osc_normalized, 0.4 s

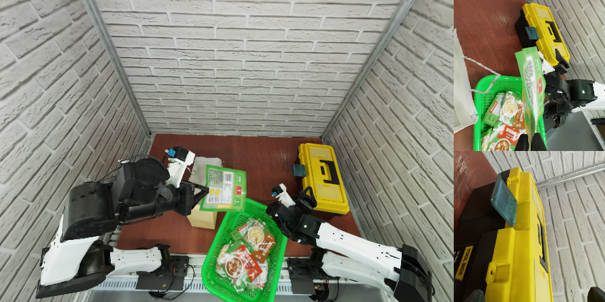R 240 -256 202, 85 -51 -14, -3 -33 94, 77. L 119 117 449, 46 -69 -55, -44 -72 54, 3. Camera -99 60 890, 63 0 -78, 2 -100 2

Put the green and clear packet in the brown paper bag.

[0.000, 0.000, 0.000, 0.000, 0.000, 0.000, -0.73, 0.609, 0.220, 0.082, 0.340, -0.260, 0.377, 1.00]
